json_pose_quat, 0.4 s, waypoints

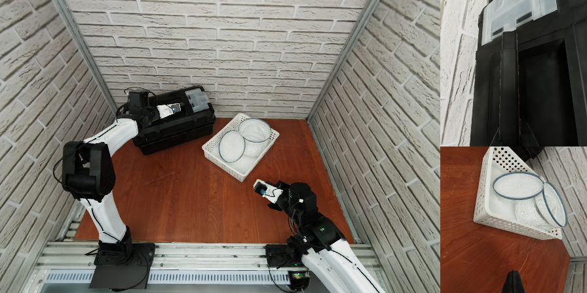R 217 -216 162, 83 31 -46, 56 -45 70, 0. L 554 222 223, 83 -29 -48, -55 -26 -80, 13. Camera -118 -12 816, 62 -2 -79, 0 -100 3
{"right": {"position": [0.217, -0.216, 0.162], "rotation": [0.139, 0.691, 0.505, 0.499], "gripper": 0.000}, "left": {"position": [0.554, 0.222, 0.223], "rotation": [0.200, -0.639, 0.575, -0.469], "gripper": 0.013}}

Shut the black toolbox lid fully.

{"right": {"position": [0.217, -0.216, 0.161], "rotation": [0.138, 0.691, 0.505, 0.498]}, "left": {"position": [0.565, 0.226, 0.211], "rotation": [0.175, -0.655, 0.575, -0.459], "gripper": 0.000}}
